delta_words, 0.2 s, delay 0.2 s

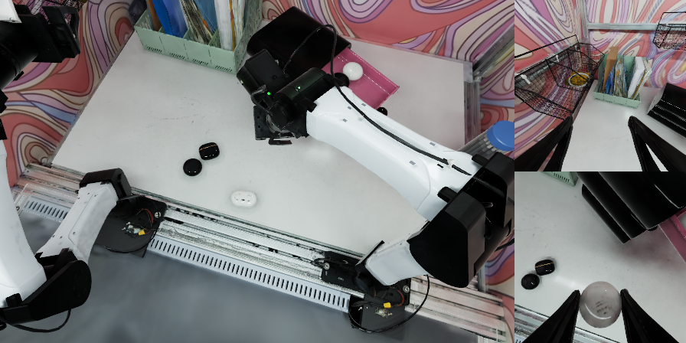R 45 536 341, -2 89 45, 100 -2 8, 50. L -330 309 402, 4 27 96, 100 0 -4, 72. Camera 696, 0 92 39, 100 0 0

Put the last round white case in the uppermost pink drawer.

R right 75 up 40 away 16 cw 18 tipright 2 close 24 L right 0 tipaway 0
